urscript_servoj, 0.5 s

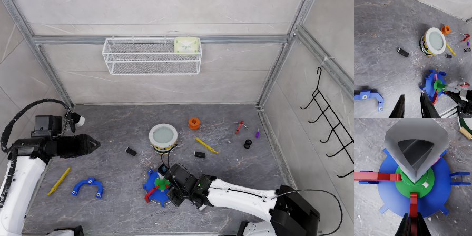R joints 57 78 42 -22 5 8, 190 -40 81, 35 39 -85, 74 -67 0, 10. L joints 4 68 71 -58 27 -8, 297 250 248, 53 -42 -74, -8 -89 45, 20. Camera -120 -51 885, 65 -1 -76, -2 -100 0
servoj([1.0035, 1.3581, 0.7392, -0.3852, 0.0814, 0.1359]) # right
rq_move(227) # right
servoj([0.0645, 1.1924, 1.2352, -1.0105, 0.4707, -0.1345]) # left
rq_move(198) # left

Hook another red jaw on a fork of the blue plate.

servoj([1.0049, 1.3599, 0.7408, -0.3969, 0.0839, 0.1273]) # right
rq_move(185) # right
